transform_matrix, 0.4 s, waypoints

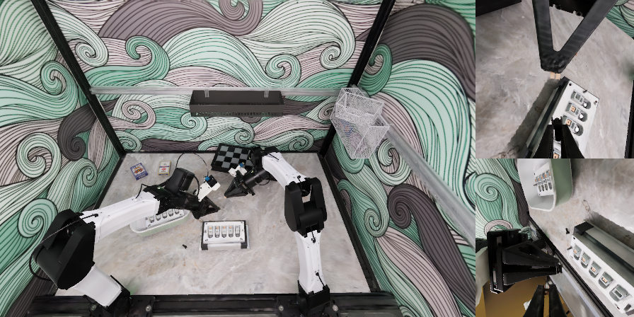R 337 -34 178, -32 82 -47, -2 -51 -86, 6. L 294 14 147, 15 -74 -66, -82 -46 33, 8. Camera -123 -65 854, 69 -1 -72, 0 -100 1
right matrix: 0.948 -0.017 -0.318 0.337 0.266 -0.505 0.821 -0.034 -0.175 -0.863 -0.475 0.178; gripper: 0.006
left matrix: 0.550 -0.821 0.150 0.294 -0.490 -0.463 -0.738 0.014 0.676 0.332 -0.658 0.147; gripper: 0.008

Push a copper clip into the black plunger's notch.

right matrix: 0.940 -0.057 -0.337 0.335 0.266 -0.497 0.826 -0.030 -0.215 -0.866 -0.452 0.168; gripper: 0.000
left matrix: 0.455 -0.874 0.169 0.312 -0.489 -0.404 -0.773 0.005 0.744 0.270 -0.611 0.163; gripper: 0.000
